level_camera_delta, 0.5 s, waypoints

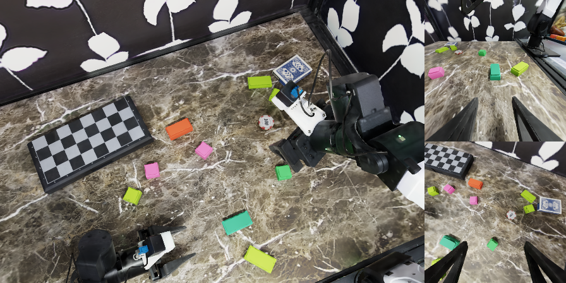R 147 584 263, -46 78 42, 68 0 74, 89. L -67 708 63, 90 25 36, 38 -1 -93, 55. Camera 759, -1 92 39, 100 1 0

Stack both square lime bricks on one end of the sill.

R391526471494488493490 L500500501500500500501
